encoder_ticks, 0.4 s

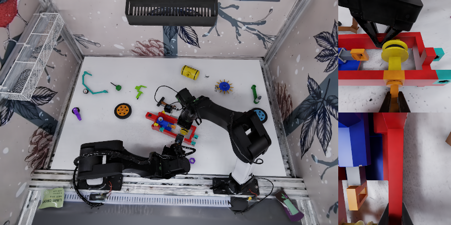R joints 37 106 68 -40 -8 -30, 287 -62 33, 10 25 -96, 92 -38 -1, 12. L joints -82 106 44 10 -49 -41, 177 -48 35, 81 -30 -51, -37 -93 -5, 10. Camera -100 -22 908, 45 3 -89, 4 -100 -1
2466,3249,2825,1588,1960,1704,12,1115,3254,2546,2167,1494,1578,10

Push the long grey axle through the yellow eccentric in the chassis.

2466,3249,2826,1588,1960,1703,0,1114,3256,2542,2176,1493,1583,30
